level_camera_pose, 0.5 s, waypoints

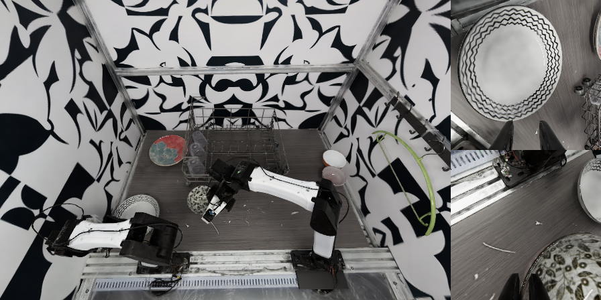R -56 722 283, -50 83 -25, -79 -32 52, 8. L -394 753 234, 9 83 56, 35 -55 76, 23. Camera 888, 0 78 63, 100 0 0
R486681321450583475421468552008 L402688309509583556535445576023

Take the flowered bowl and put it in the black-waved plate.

R487681317456583467415474546000 L414678316511587547552454572040
